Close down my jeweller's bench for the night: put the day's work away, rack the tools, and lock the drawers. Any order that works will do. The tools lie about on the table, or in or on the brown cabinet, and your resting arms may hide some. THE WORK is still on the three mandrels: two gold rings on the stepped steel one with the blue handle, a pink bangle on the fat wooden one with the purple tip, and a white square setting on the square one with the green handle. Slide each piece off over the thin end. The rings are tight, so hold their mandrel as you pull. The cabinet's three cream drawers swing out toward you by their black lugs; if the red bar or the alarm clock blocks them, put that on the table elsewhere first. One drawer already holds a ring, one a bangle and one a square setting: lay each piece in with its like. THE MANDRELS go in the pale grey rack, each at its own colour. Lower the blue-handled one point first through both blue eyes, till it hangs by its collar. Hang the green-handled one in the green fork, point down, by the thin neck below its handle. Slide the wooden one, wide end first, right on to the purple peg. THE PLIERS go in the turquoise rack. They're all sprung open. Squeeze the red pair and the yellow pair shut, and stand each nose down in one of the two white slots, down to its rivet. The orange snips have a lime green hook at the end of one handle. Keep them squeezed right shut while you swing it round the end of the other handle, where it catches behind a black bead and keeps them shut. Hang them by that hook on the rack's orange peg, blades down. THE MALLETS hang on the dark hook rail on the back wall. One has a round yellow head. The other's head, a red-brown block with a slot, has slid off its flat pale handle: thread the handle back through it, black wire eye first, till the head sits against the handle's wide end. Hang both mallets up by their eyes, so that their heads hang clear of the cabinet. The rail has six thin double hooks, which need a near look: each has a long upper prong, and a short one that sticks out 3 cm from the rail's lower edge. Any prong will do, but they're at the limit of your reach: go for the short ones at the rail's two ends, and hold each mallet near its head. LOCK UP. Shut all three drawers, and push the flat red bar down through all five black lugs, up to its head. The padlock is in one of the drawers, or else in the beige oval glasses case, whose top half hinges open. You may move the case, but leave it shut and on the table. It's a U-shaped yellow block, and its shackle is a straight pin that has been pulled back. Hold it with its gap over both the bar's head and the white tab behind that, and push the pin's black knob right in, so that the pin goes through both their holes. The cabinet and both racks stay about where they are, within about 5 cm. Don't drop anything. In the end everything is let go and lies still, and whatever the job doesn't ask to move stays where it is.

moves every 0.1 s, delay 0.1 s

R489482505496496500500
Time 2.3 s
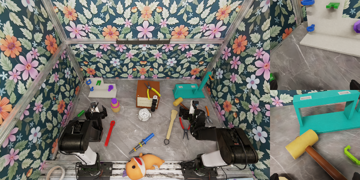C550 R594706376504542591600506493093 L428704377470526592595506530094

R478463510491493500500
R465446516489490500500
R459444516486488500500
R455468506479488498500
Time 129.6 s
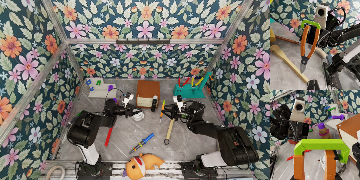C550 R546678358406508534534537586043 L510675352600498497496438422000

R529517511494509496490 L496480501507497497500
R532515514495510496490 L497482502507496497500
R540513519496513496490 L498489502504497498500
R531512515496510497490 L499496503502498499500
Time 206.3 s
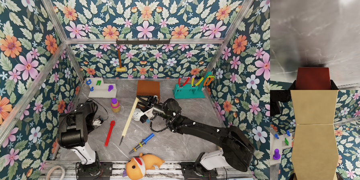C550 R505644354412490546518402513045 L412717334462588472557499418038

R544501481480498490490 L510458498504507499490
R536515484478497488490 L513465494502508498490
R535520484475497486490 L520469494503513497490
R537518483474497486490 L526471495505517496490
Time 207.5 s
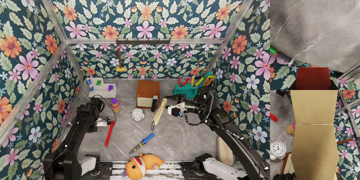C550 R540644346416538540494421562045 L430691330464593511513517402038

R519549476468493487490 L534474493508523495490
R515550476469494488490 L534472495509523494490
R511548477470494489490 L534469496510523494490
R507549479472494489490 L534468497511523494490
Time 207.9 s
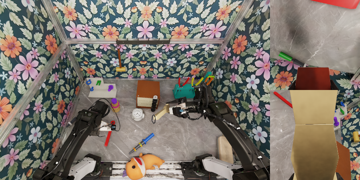C550 R545659345422558525484443581045 L439684327471592526489523403038

R504549482473495490490 L534469496511522494490
R503537484479496492490 L525476498508516494490
R501536486481497492490 L523477499508514494490
R499538486481497492490 L524477499508515494490
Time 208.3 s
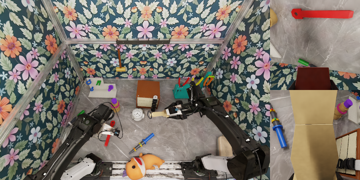C550 R546671344427568511479462590045 L446678325480591536471530409038

R497539487481496493490 L525476500509515494490
R495544488480497493490 L526474500510515494490
R494546488480497493490 L525474500510515494490
R492546487481497493490 L525474500510515494490
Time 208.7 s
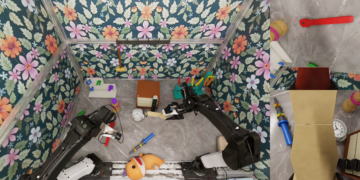C550 R544683346432573500474476594045 L453673324490590543457535417038

R491547489481498493490 L524473500510515494490
R490547490481499493490 L524472500511515494490
R490547491481499493490 L525472500511515494490
R494533488485499495490 L528469500512517493490
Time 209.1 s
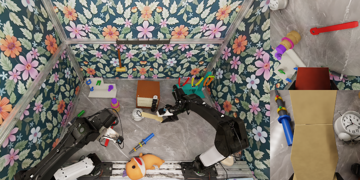C550 R540697348437577489472491595045 L460668323500587549445541427038

R498517486489500496490 L531465499513519493490
R501503485493500498490 L534462499514521492490
R502500484493499499490 L536461499514522491490
R502500484493499500490 L535463500513520491490
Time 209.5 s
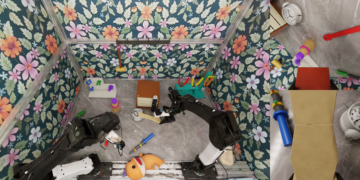C550 R539701348439578486472495596045 L468661320514583554432548445038

R502500483493499500490 L533464500513518491490
R502500484493499500490 L530466501512516490490
R501500485494499500490 L523473503509511491490
R501499487495499500490 L522475503508509491490
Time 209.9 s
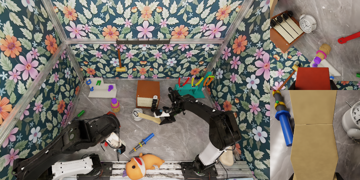C550 R539702346440578484472499596045 L474655319525578557425553460038

R500498491497499501490 L522476502508509491490
R499497496 L523475501507509490490
R499497499 L522475501507508490490
R499498501 L521475501506507490490
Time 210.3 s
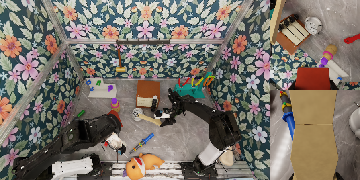C550 R539702344440577481472502596045 L476653319529576558423555467038

L521476500506508490490
L521476500506508490490
L519477500505507490490
L518479500505505490490
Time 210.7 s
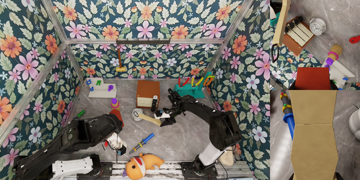C550 R539701344439577481472502596045 L478651319533575558421556473038

L516480500504504490490
L515482501503503490490
L513482502503502490490
L513482502503502490490
